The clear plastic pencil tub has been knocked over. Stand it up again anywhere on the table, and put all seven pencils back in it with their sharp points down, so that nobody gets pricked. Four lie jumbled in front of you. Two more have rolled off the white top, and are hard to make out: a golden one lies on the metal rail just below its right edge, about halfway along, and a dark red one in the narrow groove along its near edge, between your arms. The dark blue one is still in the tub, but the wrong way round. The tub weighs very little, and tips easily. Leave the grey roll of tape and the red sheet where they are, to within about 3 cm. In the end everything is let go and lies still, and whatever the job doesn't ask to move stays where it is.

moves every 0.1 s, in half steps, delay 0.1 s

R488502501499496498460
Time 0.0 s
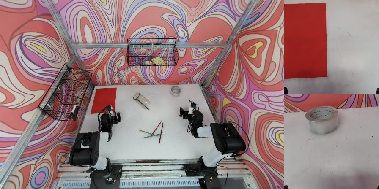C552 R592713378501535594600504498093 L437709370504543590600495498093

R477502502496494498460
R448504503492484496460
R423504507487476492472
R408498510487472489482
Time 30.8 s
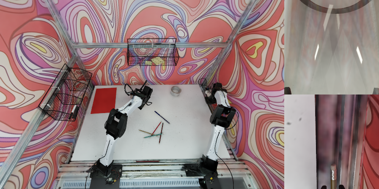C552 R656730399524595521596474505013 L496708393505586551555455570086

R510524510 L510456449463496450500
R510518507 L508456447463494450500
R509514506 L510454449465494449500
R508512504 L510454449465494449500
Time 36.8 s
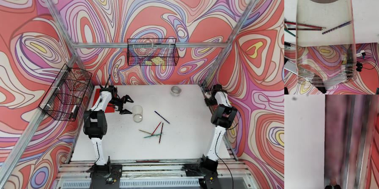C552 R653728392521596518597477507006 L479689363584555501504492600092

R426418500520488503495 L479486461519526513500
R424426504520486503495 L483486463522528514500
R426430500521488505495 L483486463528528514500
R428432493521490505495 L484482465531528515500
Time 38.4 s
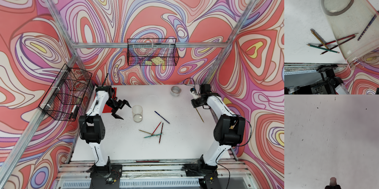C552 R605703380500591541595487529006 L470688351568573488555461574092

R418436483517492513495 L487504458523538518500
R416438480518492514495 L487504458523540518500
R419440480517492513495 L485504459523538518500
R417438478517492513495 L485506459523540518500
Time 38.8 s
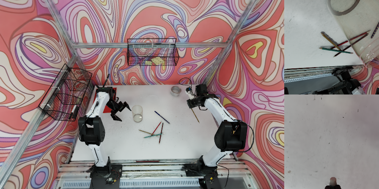C552 R592697377493589546593490534006 L469690348561577485568458561092

R417436478518492514495 L483506460523540518500
R420440479516492515495 L484506465523540518500
R422440478516492515495 L482508466522540516500
R420440479516492515495 L481508467522540516500
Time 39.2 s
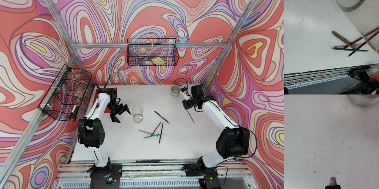C552 R580691373486586550591492540006 L467691344554582482579458546092

R423442479515492514495 L482508469522540516500
R419440477515492514495 L480506470523542518500
R419438477516492515495 L482506471523542518500
R425440478515494514495 L480506475522540516500
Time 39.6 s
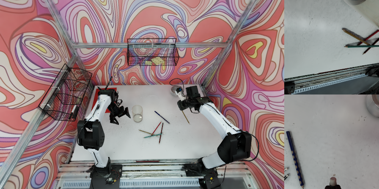C552 R567686370478583552589495546006 L465693340546586478587461530092

R425438478516494515495 L479508478522542516500
R426438480516494515495 L479510478522542516500
R430436482516496515495 L480510480522542516500
R428432483516496515495 L480508480522542516500
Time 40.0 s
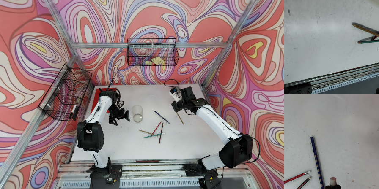C552 R554682365470580552586499551006 L464694338538589476592464513092

R427426484518496514495 L479506481525544517500
R429422487519496516495 L480506483523542515500
R427416489520496517495 L478508484522542516500
R427414489520496517495 L477508485522542516500
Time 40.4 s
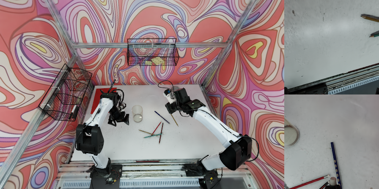C552 R542679361463578551582502557006 L462695335529593476595469495092

R432416488520496517495 L478510486522542516500
R429416487520496517495 L479508485522542516500
R426420487520496517495 L479508488522544516500
R430424489517496517495 L480508490522542516500
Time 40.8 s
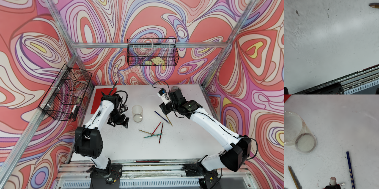C552 R531672357456573552579503562006 L460697333520595477594474477092

R426424490517496517495 L480510490522542516500
R428430493515496517495 L481512491522540516500
R431436493513496515495 L481510494522538516500
R450448499512500513495 L484506499519530513500
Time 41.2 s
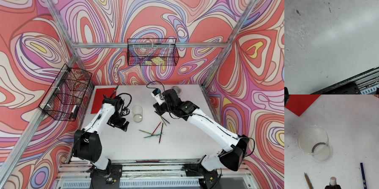C552 R519666354449569552575504567006 L459699330511597479590481460092

R458450501512502513495 L486504501518526511500
R464450502511502512495 L487504502517524510500
R462448503511500512495 L487504499515524511500
R465448503511500512495 L490504500515522511500
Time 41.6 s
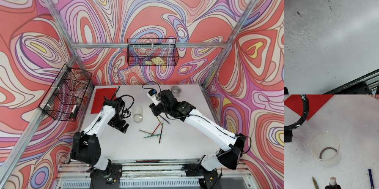C552 R513664352447567552573505568006 L458700330507598482586485451092

R470454502511502512495 L490502500514520509500
R475458503510502510495 L491502501513516508500
R476458505510502510495 L491500501513514508500
R476456505510502510495 L491500501513514508500
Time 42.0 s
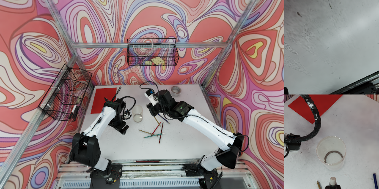C552 R510662351445566552572505569006 L458700330504599483584488446092

R475456503510502510495 L492502499513516508500
R477456502510502510495 L490500500513514508500
R484460505510502510495 L491500501512512506500
R489462508509504509495 L492498503511510505500
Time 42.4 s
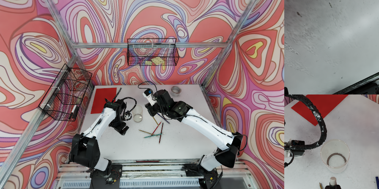C552 R508661351444565551571505570006 L458701329502599485582489443092

R491464509509504509495 L495498504511510505500
R491464509509504509495 L494498502511508505500
R491464509509504509495 L494498502511508505500
R491464509509504509495 L495496504508506504500
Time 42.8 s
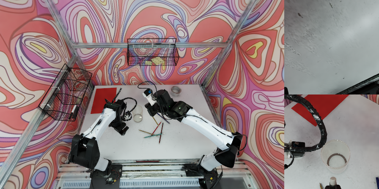C552 R508661351444565552571505570006 L457701329501599487581491441092

R492468506509504509495 L496498505505504504500
R494480505505502506495
R497490502
R501494502
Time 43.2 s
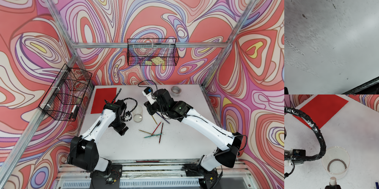C552 R506657352443561555572506569006 L457700330499599490580494440092

hold
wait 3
R498498504504500502495
R494494509506500505495
R486490518513500515495
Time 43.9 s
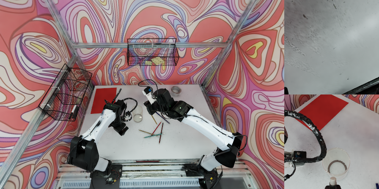C552 R505656353442559556572506569006 L457700330499599490579494440092

R482488526520500520495
R475486533526500528495
R471466538533500535495
R468446541541498542495
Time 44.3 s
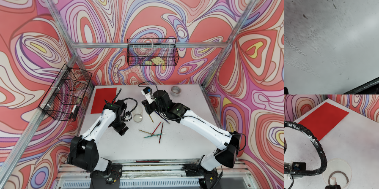C552 R501658357437549560571507570006 L457700330499599490579494440092

R470436544544498547495
R473436544545498549495
R473442544544498547495
R467454544539498541495
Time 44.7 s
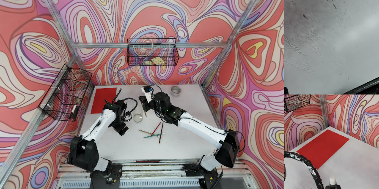C552 R495651364430521568570508571006 L457700330499599490579494440092

R465472543533498535495
R465490540525498524495
R470502537517498517495
R480518530511498512495
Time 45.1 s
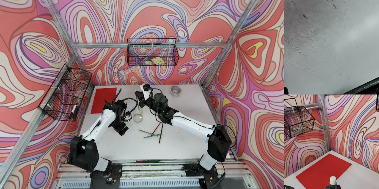C552 R488650372428503569569509572006 L457700330499599490579494440092

R485526523509498509495
R495542511508498507495
R500566500505498504495
R505566496
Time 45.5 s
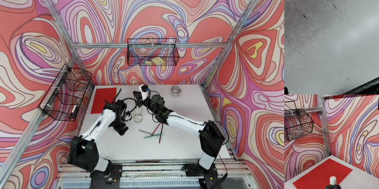C552 R486654374428497569569509572006 L457700330499599490579494440092

R504580495
R505582489
R508584487
R505590486
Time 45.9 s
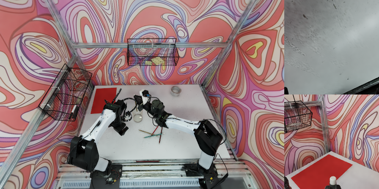C552 R487666373428498569569509572006 L457700330499599490579494440092

R506580488
R506568488
R506552488
R505544489
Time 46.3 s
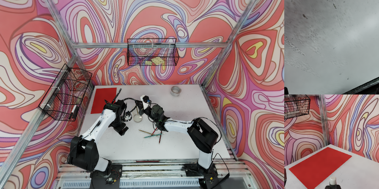C552 R488677372428499569569508572006 L457700330499599489579494440092

R503540488
R502542489
R502544489
R502544489
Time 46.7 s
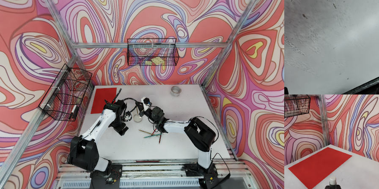C552 R488679372428496569569508572006 L457700330499599489579494440092

R502540489
R502540489
R502542489
R502542489
